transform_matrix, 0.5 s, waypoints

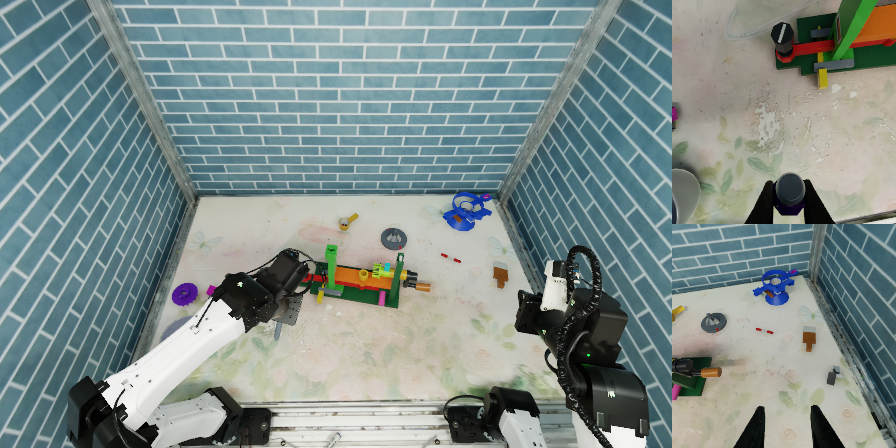R 186 -342 291, 84 -16 -53, -19 -98 0, 32. L 224 176 187, 44 -4 -90, -26 -96 -9, 22. Camera -126 62 903, 64 -1 -77, -1 -100 1
right matrix: 0.515 -0.193 0.835 0.186 -0.104 -0.981 -0.163 -0.342 0.851 -0.003 -0.525 0.291; gripper: 0.032
left matrix: 0.857 -0.260 0.444 0.224 -0.271 -0.962 -0.038 0.176 0.437 -0.088 -0.895 0.187; gripper: 0.022

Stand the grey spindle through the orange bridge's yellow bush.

right matrix: 0.516 -0.194 0.834 0.186 -0.105 -0.981 -0.163 -0.341 0.850 -0.003 -0.527 0.290
left matrix: 0.566 -0.321 0.759 0.307 -0.221 -0.946 -0.235 0.058 0.794 -0.035 -0.607 0.254; gripper: 0.007
